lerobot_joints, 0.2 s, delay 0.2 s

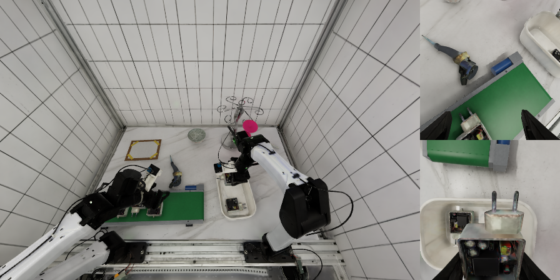R joints 17 95 79 -73 -18 -80, 270 -166 146, -8 30 -95, 99 13 -4, 59. L joints -34 48 40 -40 6 -7, 203 146 172, 50 -45 -74, -54 -83 14, 77. Camera -54 -65 800, 65 0 -76, 0 -100 0
{"right_j1.pos": 17.1, "right_j2.pos": 95.3, "right_j3.pos": 78.7, "right_j4.pos": -73.0, "right_j5.pos": -18.3, "right_j6.pos": -79.6, "right_grip.pos": 63, "left_j1.pos": -33.9, "left_j2.pos": 47.8, "left_j3.pos": 39.7, "left_j4.pos": -40.2, "left_j5.pos": 5.5, "left_j6.pos": -6.7, "left_grip.pos": 83}

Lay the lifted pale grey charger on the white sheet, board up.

{"right_j1.pos": 19.2, "right_j2.pos": 100.4, "right_j3.pos": 80.4, "right_j4.pos": -66.1, "right_j5.pos": -41.1, "right_j6.pos": -80.7, "right_grip.pos": 48, "left_j1.pos": -24.7, "left_j2.pos": 52.1, "left_j3.pos": 36.7, "left_j4.pos": -22.6, "left_j5.pos": 29.6, "left_j6.pos": 13.7, "left_grip.pos": 87}
